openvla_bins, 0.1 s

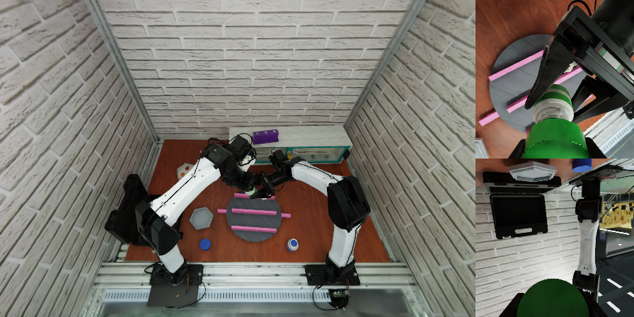R 52 137 788, -90 43 -8, 39 69 -61, 44. L 32 106 740, 39 48 79, 82 20 -53, 45. Camera 879, 0 -63 -78

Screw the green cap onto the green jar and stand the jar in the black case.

128 128 128 128 128 128 114 128 128 128 129 129 128 96
